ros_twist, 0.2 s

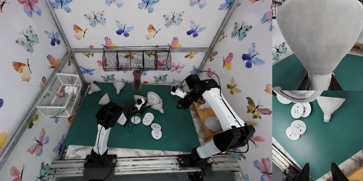R 281 -212 255, 16 26 -95, 73 -68 -6, 39. L 355 -18 154, 40 -91 8, -91 -41 -7, 33. Camera -149 81 885, 66 0 -75, 0 -100 1

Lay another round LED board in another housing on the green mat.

right_twist: {linear: {x: -0.005, y: 0.023, z: -0.028}, angular: {x: -0.02, y: 0.11, z: -0.20}}
right_gripper: {position: 0.051}
left_twist: {linear: {x: 0.030, y: 0.138, z: 0.008}, angular: {x: 0.07, y: 0.14, z: 0.45}}
left_gripper: {position: 0.000}
